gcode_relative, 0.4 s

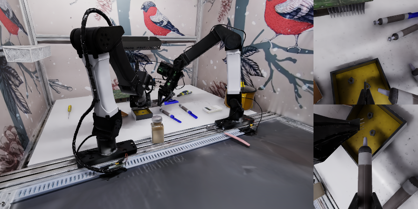R 231 -5 74, -7 55 -83, 60 -65 -48, 18. L 274 86 60, 72 -29 -64, -33 -94 5, 3. Camera -511 336 390, 85 -37 -37, -40 -92 0

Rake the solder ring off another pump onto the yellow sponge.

T1 G91 G1 X0.0 Y0.0 Z0.0 A0.0 B0.0 C0.0 S0.0
T2 G91 G1 X5.4 Y7.0 Z0.6 A1.0 B-0.3 C1.1 S0.0
